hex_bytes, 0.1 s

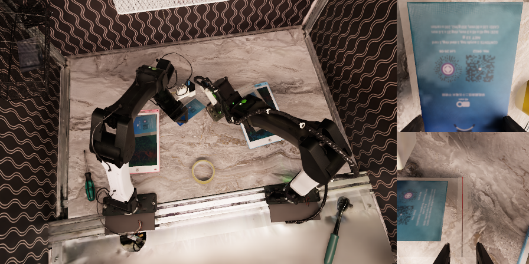R 42 827 374, -34 83 43, 78 -1 63, 26. L -85 841 338, 39 90 -21, 58 -42 -70, 75. Camera 918, -1 95 31, 100 2 0

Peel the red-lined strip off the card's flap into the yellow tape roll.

8057FC801800800800B7C800800800800800800546
